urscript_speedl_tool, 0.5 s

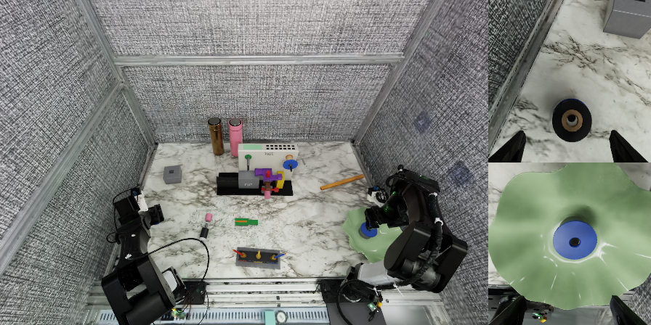R 491 756 312, 2 100 -9, 100 -1 8, 78. L -394 801 383, -23 76 61, 94 0 35, 79. Camera 887, 0 78 63, 100 1 0

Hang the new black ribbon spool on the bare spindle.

speedl(in_tool([0.000, 0.000, 0.000, 0.00, 0.00, 0.00]), a=5) # right
rq_move(39) # right
speedl(in_tool([-0.002, 0.002, 0.048, 0.00, 0.04, 0.00]), a=5) # left
rq_move(37) # left
